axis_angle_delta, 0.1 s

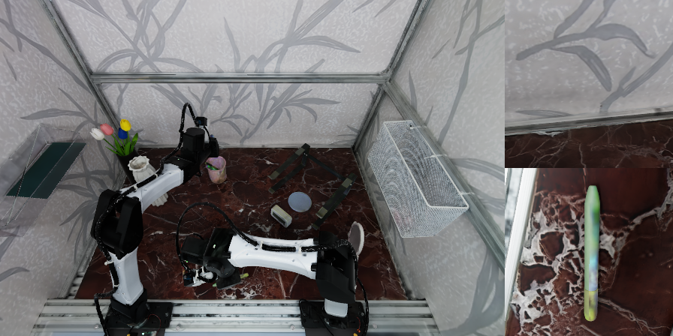R 93 23 122, 7 1 -100, 95 29 7, 45. L 560 104 233, 90 -21 -39, -17 -98 13, 12. Camera -119 -54 885, 64 0 -77, 0 -100 0

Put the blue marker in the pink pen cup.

right position: 0.1 3.5 -5.9; rotation: -0.93 0.32 -0.20 5.1; gripper: 4.5
left position: 0.3 -0.6 -4.0; rotation: -0.83 -0.46 -0.32 0.2; gripper: 0.0
